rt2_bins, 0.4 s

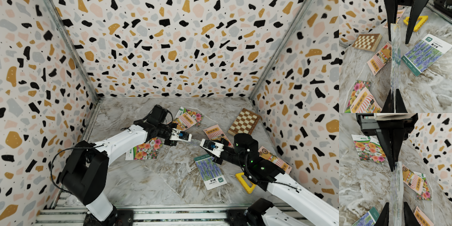R 258 -105 198, 59 67 -45, 80 -40 45, 21. L 299 -26 179, 0 -86 -51, -87 25 -42, 3. Camera -55 61 795, 64 -2 -77, -1 -100 1

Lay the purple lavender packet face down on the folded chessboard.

0 128 128 128 128 128 127 227 128 128 128 128 128 128 255
